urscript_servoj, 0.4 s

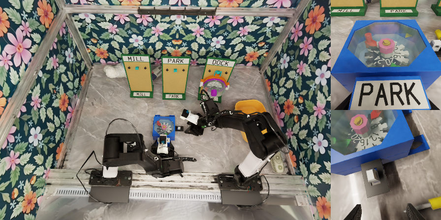R joints 28 97 45 -12 -31 -36, 267 -67 42, 9 63 -77, 95 -28 -11, 55. L joints -84 106 31 4 -67 -69, 183 61 34, 93 -2 -37, -3 -100 -1, 66. Camera -187 37 990, 51 2 -86, 3 -100 0
servoj([0.4902, 1.6846, 0.7781, -0.2029, -0.5365, -0.6370]) # right
rq_move(104) # right
servoj([-1.4692, 1.8484, 0.5479, 0.0665, -1.1705, -1.2035]) # left
rq_move(71) # left

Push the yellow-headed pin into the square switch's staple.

servoj([0.5506, 1.6755, 0.9216, -0.3663, -0.2966, -0.2484]) # right
rq_move(134) # right
rq_move(185) # left
